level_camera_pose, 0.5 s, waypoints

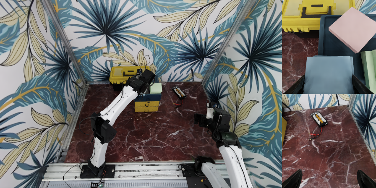R 402 676 366, 11 62 78, 99 0 -13, 94. L 0 619 537, -8 75 65, 100 5 7, 75. Camera 882, 2 78 62, 100 -2 0
R600669342511562578599500487094 L500655384492575565600505507075

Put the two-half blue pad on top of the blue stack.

L501654386494574567600503505094
